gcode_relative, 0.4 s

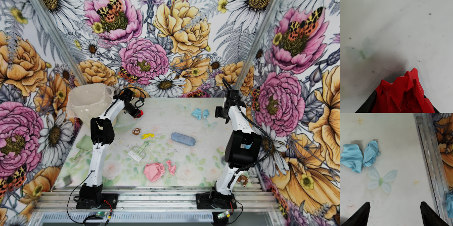R 450 -404 156, 48 -11 -87, -20 -98 1, 71. L 567 177 26, 28 -26 -92, -68 -73 0, 48. Camera -130 -72 878, 64 0 -77, 0 -100 0

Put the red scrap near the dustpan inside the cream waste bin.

T1 G91 G1 X0.0 Y0.0 Z0.0 A0.0 B0.0 C0.0 S70.4
T2 G91 G1 X-25.2 Y-24.5 Z56.2 A16.5 B-8.3 C11.9 S7.1
